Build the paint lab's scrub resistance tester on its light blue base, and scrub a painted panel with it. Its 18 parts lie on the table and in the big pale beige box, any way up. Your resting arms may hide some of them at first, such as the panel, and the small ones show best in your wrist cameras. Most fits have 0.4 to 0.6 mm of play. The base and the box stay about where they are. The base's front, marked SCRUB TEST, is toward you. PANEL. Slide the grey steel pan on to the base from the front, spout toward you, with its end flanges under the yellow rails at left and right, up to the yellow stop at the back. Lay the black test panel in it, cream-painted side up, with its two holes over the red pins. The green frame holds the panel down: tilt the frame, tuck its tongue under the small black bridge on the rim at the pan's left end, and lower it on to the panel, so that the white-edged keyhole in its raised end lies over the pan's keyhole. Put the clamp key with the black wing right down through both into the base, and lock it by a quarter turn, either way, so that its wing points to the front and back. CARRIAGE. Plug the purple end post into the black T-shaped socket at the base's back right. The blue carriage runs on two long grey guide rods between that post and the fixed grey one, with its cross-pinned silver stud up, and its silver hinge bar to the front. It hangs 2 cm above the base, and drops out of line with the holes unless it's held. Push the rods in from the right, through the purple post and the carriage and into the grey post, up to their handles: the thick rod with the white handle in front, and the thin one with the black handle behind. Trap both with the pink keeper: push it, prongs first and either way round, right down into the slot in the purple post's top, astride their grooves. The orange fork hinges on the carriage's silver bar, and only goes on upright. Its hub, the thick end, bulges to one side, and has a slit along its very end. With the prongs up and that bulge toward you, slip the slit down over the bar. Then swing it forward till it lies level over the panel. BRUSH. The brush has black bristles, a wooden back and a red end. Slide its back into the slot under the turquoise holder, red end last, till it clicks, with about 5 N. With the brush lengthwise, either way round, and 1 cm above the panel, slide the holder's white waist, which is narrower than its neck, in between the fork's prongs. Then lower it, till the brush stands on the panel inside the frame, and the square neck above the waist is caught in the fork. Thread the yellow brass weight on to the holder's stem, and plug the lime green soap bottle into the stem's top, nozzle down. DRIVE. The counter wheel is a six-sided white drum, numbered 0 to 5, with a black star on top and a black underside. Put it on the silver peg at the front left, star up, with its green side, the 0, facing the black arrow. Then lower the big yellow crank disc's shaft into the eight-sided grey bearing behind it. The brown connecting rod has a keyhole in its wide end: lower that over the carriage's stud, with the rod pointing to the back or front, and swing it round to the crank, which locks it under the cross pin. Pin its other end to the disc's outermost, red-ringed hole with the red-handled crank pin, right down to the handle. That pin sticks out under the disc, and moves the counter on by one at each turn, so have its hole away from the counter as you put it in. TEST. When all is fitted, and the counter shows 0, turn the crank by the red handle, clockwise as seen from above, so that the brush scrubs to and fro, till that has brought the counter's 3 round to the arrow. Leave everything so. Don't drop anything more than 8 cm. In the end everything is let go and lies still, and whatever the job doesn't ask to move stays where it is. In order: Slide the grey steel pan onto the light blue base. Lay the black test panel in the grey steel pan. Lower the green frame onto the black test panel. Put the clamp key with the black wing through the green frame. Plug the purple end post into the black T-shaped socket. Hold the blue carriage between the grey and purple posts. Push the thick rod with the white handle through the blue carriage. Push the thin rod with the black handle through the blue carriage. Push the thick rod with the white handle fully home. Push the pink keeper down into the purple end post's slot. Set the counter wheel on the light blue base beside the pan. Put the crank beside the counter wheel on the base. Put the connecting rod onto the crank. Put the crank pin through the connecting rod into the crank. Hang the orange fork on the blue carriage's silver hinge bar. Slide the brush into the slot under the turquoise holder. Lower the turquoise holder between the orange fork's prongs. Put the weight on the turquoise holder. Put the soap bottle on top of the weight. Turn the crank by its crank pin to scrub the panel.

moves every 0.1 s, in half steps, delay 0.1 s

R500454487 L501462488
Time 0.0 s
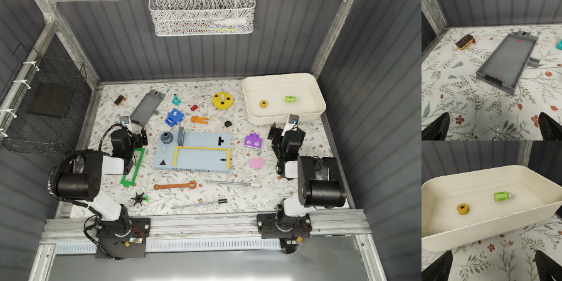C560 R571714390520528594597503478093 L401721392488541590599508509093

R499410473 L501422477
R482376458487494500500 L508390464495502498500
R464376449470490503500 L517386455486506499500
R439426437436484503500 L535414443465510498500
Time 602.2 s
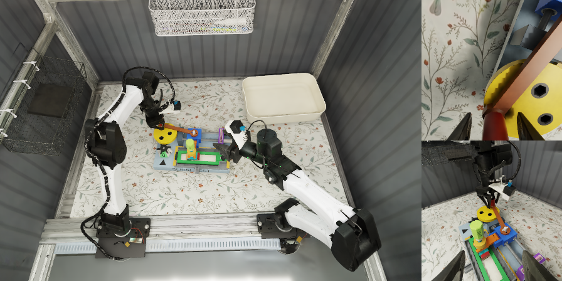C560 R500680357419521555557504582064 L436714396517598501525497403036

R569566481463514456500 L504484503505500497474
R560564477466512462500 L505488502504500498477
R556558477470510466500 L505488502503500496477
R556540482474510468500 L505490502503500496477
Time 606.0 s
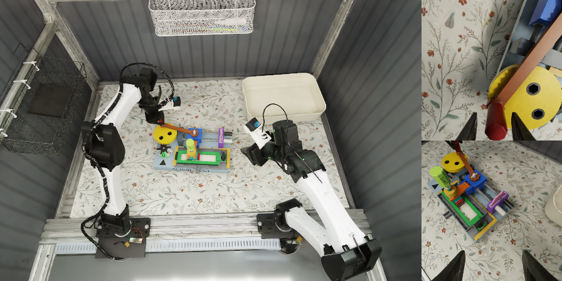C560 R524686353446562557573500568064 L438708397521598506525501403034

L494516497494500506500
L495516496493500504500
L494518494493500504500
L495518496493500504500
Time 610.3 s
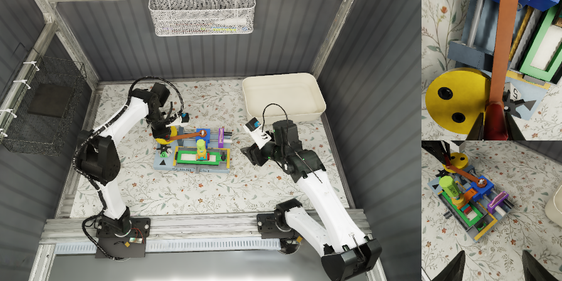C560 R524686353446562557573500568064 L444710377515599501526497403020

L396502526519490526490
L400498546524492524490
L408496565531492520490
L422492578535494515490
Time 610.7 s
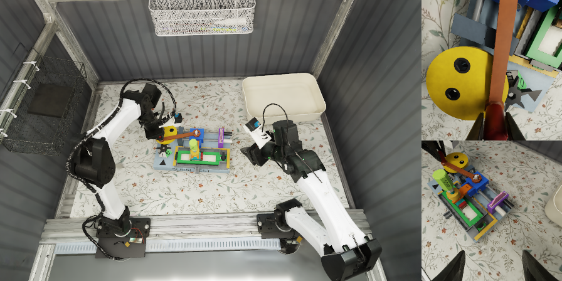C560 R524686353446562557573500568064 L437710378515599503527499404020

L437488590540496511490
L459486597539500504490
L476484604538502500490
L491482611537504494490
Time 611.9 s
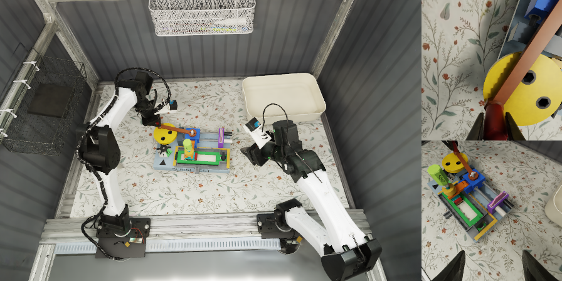C560 R524686353446562557573500568064 L435710395522597507524502403020

L608490511495512469490
L606492491488510473490
L604496474481508474490
L595498456477504478490
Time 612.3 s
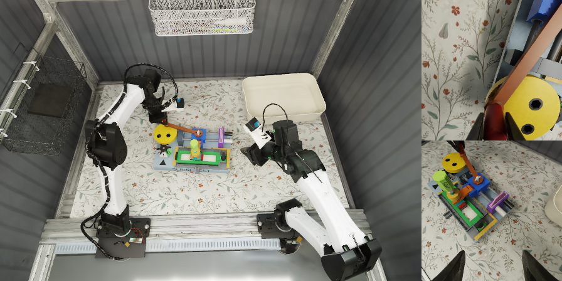C560 R524686353446562557573500568064 L443710396523597503520498402020

L586500445474502482490
L573504434472500486490
L562506424468498492490
L543508416469496496490
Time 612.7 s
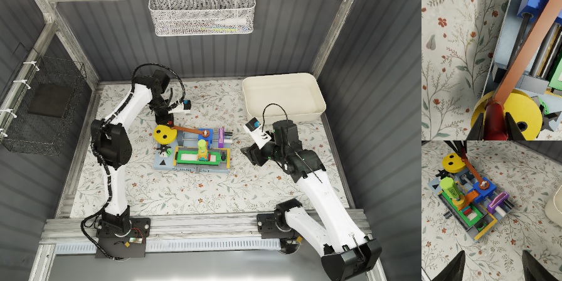C560 R524686353446562557573500568064 L449710393523597498519494402020

L531510409467496502490
L516512398467496506490
L502514393467494511490
L498514403468494508490
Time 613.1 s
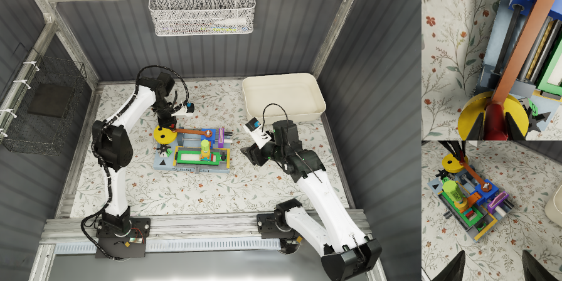C560 R524686353446562557573500568064 L451710389519598497521493402020

L496514416467494506490
L497514427468496504490
L497514427468496504490
L497514427468498504490
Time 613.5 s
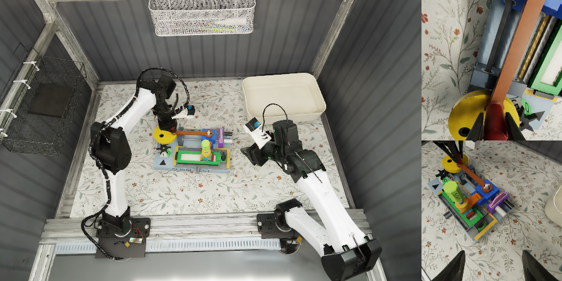C560 R524686353446562557573500568064 L451710386518598497522493403020

L497514427468498504490
L496514429468498504490
L496514429468498504490
L497514427468498504490
L499514426468498504490
L488514418468496508490
L479516409468496512490
L461516405471494518490
L446518407474492523490
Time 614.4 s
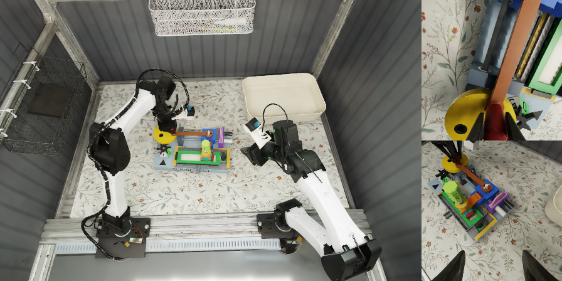C560 R524686353446562557573500568064 L450710384517598497523493403020

L430516415480490526490
L419516425484490529490
L413514440488490529490
L406512455494490531490
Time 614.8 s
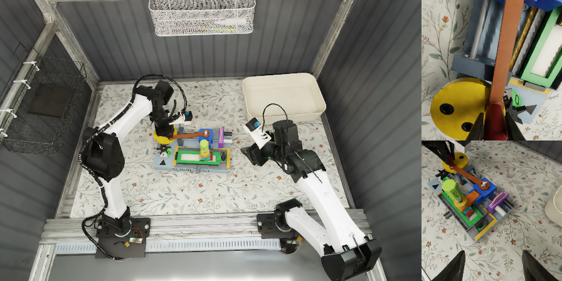C560 R524686353446562557573500568064 L448710379515599499524496403020

L398510475500488530490
L393508491506488528490
L394504514514490526490
L395502533520490525490
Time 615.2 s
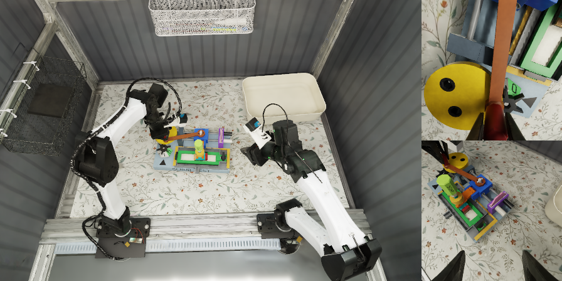C560 R524686353446562557573500568064 L442710377514599502526498403020

L404498554526492520490
L415494570532494517490
L430490585536496512490
L447488596540498506490
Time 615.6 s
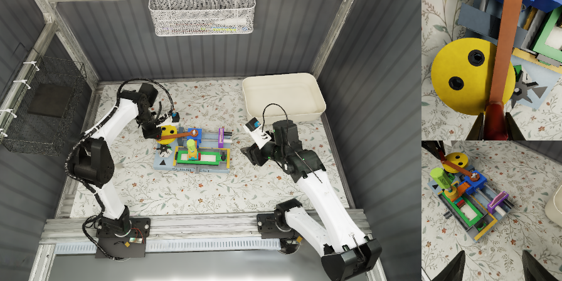C560 R524686353446562557573500568064 L435710379514599504528500404020

L470486600538502500490
L484484610538502495490
L504482614536504490490
L522480613534508484490
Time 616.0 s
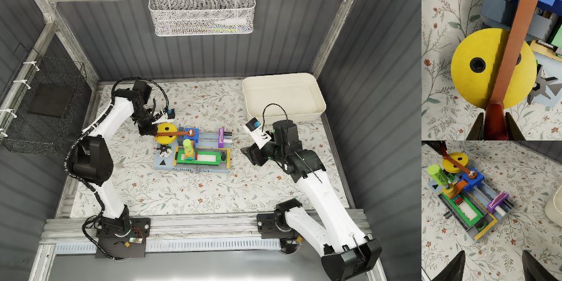C560 R524686353446562557573500568064 L431710384516598508527503404020

L543480606532510479490
L561480601527512474490
L577482588522512470490
L589484573515514469490
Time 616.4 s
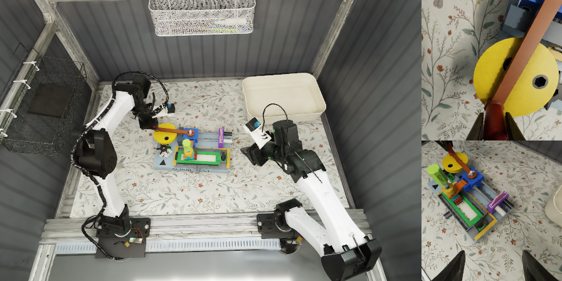C560 R524686353446562557573500568064 L432710391519598508525503403020

L597486550508514468490
L607488536504514469490
L608490511496512471490
L610492494488512470490
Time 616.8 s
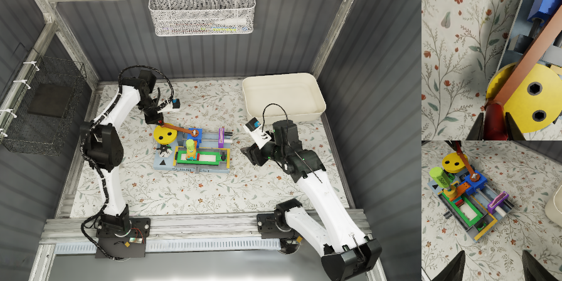C560 R524686353446562557573500568064 L438710396523597506522501402020

L607494475483508473490
L598498459478506476490
L586500445474504480490
L579502435471502484490
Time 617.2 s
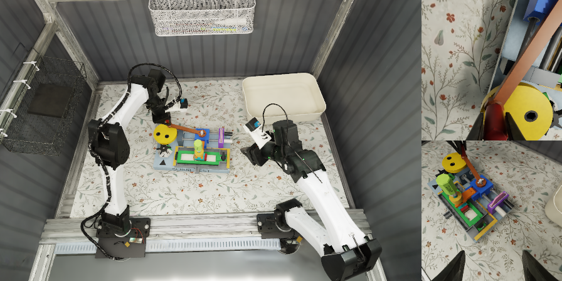C560 R524686353446562557573500568064 L447710395523597501519496402020

L566506424468500490490
L554508414466498496490
L535510409466496500490
L522512400466494504490
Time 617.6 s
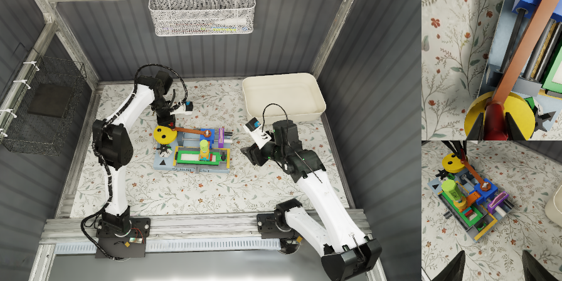C560 R524686353446562557573500568064 L450710391521598497520493402020

L505514391466494509490
L490516388466492513490
L470516393471492518490
L455516399473490521490
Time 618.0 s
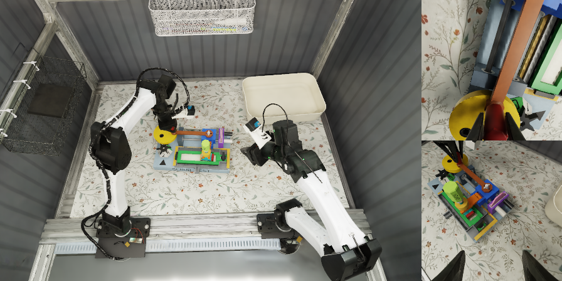C560 R524686353446562557573500568064 L451710386518598497521493403020

L439516408476490524490
L425516420480490526490
L417516433486488528490
L412514445491488530490
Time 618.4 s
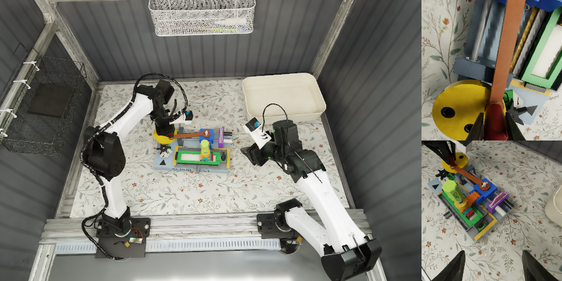C560 R524686353446562557573500568064 L448710380515599499523495403020

L403512463497488529490
L394508480502488529490
L394506500508488528490
L395502520516490526490
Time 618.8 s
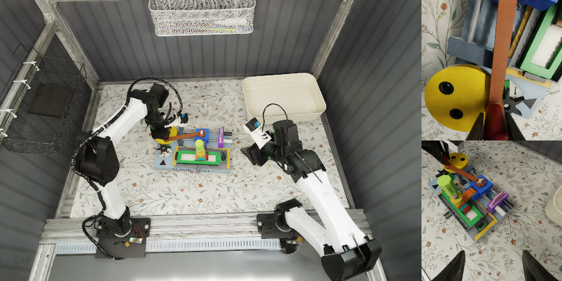C560 R524686353446562557573500568064 L443710377514599501526498403020

L402500541523492522490
L409496560528492519490
L424496557526492520490
L439494564529496516490
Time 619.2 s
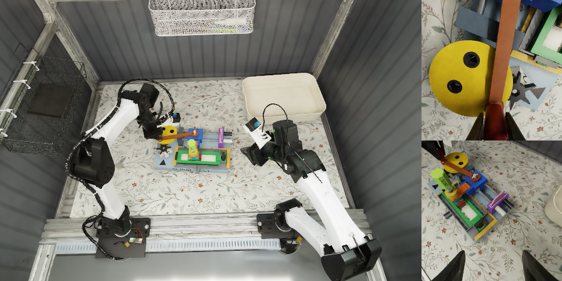C560 R524686353446562557573500568064 L436710379514599504528500404020

L453492568532498513490
L455490574532498510490
L457490573532496510490
L464488576533496507490
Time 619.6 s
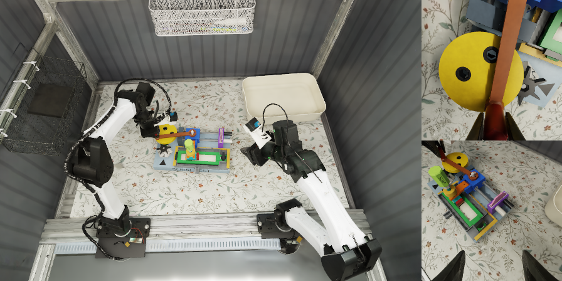C560 R524686353446562557573500568064 L433710380515599506526502403020

L470488580532496505490
L475488581532496505490
L478486582533496503490
L483484586532496501490
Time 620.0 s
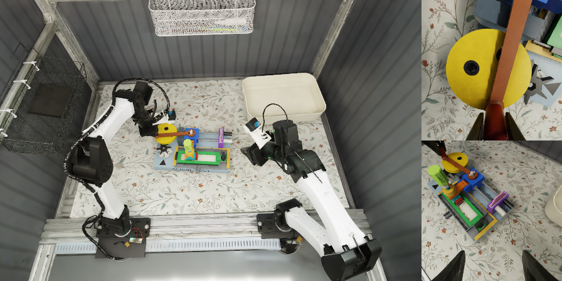C560 R524686353446562557573500568064 L432710382515599507526503403020

L485484587534496500490
L486484584534496500490
L489484581532498501490
L490484578532498501490
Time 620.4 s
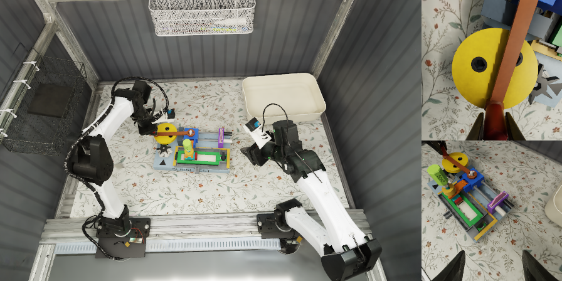C560 R524686353446562557573500568064 L431710384516598508526504403020

L490484575532496501490
L490484575532496501490
L491484573532496501490
L491484573532496501490
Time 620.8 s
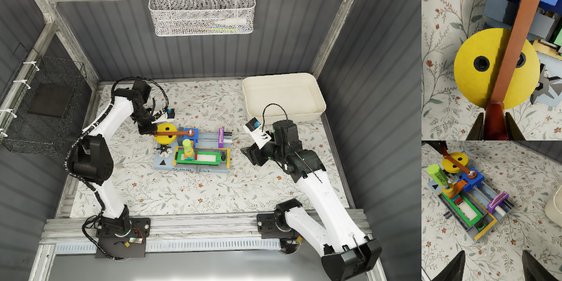C560 R524686353446562557573500568064 L431710384516598508526504403020

L492484570530496502490
L494484569530496502490
L493484567530496502490
L493484567530496502490
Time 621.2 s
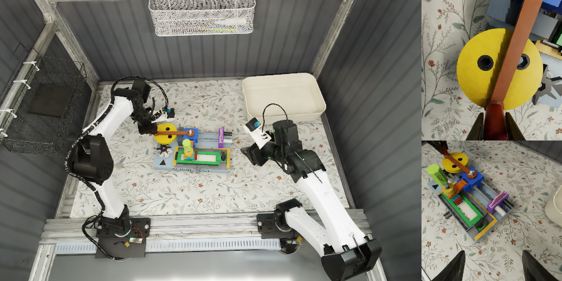C560 R524686353446562557573500568064 L431710385517598509526504403020

L493484567530496502490
L495490555521498500490
L497494545515500499490
L497496538509500500490
L497498533511500499490
L499500523506500499490
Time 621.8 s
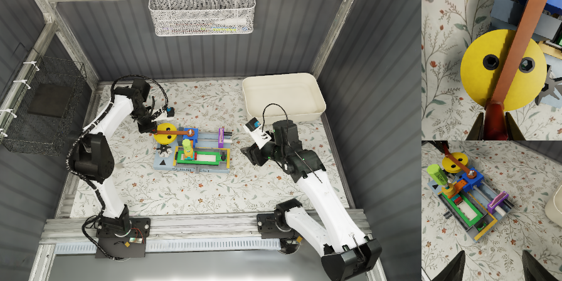C560 R524686353446562557573500568064 L431710387517598508525504403020

L500502513502500499490
L501506506498500496490
L502508499494500497490
L502510492491502496490
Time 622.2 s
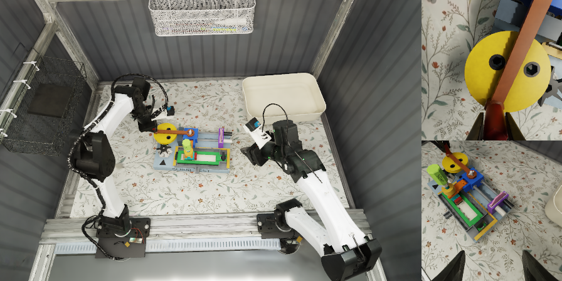C560 R524686353446562557573500568064 L431710387518598508526503403020

L502510490492502498490
L502508487492502498490
L502508487493502499490
L502508487493502499490
